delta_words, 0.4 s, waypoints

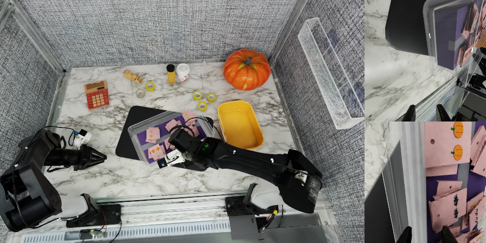R -6 797 303, -33 85 40, -36 -51 78, 29. L -309 788 261, 75 64 17, 62 -77 16, 24. Camera 889, 0 88 48, 100 0 0

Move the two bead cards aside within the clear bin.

R right 18 up 33 near 12 tipnear 5 cw 9 tipright 1 open 1 L right 0 tipaway 0 open 1
